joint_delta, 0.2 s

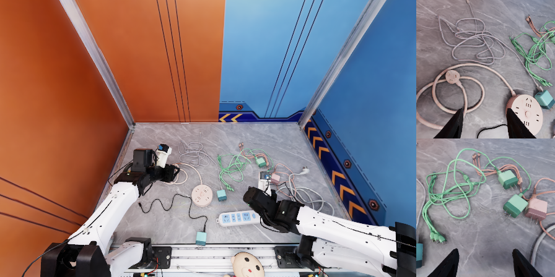R joints 56 66 32 -25 42 49, 234 -158 101, 77 -6 -63, -8 -100 0, 62. L joints -3 69 44 -25 24 4, 314 218 143, 57 -44 -70, -36 -89 27, 51. Camera -57 57 793, 65 0 -76, 0 -100 0

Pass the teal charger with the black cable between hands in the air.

R672642638257541822499 L460568606318627558499
